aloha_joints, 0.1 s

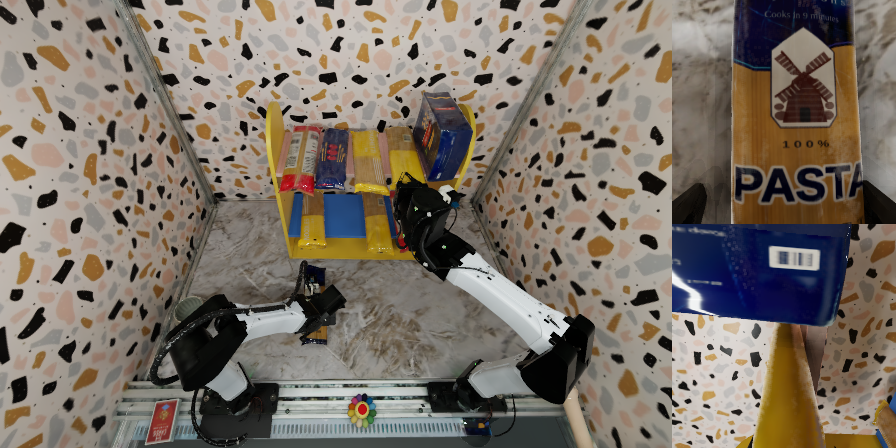R joints 36 82 79 3 39 88, 413 -126 419, 100 -3 0, -1 -4 -100, 19. L joints -52 89 42 -27 -25 -50, 235 123 21, 48 7 -87, 6 -100 -5, 94. Camera -126 59 880, 65 -2 -76, -1 -100 1
[-0.899, 1.557, 0.729, -0.465, -0.435, -0.880, 0.99, 0.634, 1.434, 1.374, 0.052, 0.672, 1.544, 0.20]

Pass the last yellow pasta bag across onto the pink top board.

[-0.895, 1.591, 0.720, -0.383, -0.427, -0.868, 1.00, 0.627, 1.431, 1.369, 0.034, 0.623, 1.565, 0.61]
